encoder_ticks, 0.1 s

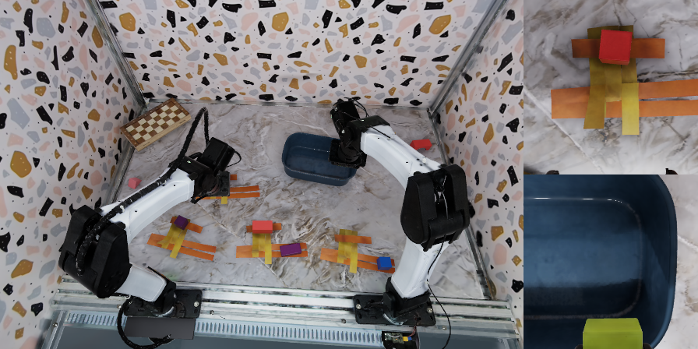R joints 19 107 86 -52 10 29, 404 -200 117, 31 -8 -95, -20 -98 2, 28. L joints -28 83 58 -43 -16 -29, 307 188 122, 45 6 -89, 6 -100 -4, 55. Camera -143 18 893, 54 3 -84, 3 -100 -2
2261,3269,3025,1454,2160,2375,28,1724,2998,2713,1561,1866,1723,55

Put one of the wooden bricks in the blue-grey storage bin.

2253,3327,3114,1426,2154,2370,17,1747,3029,2731,1596,1895,1750,55
